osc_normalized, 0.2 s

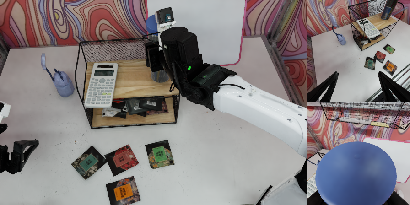R 413 -49 306, 94 21 -28, 23 -97 3, 61. L 186 303 242, 69 -39 -61, -50 -87 -1, 89. Camera -120 -1 790, 57 -3 -82, -6 -100 -1

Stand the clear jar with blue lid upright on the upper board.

[0.000, 0.000, 0.000, 0.000, 0.000, 0.000, 0.56, 0.002, -0.002, 0.003, 0.000, -0.005, -0.002, -0.87]
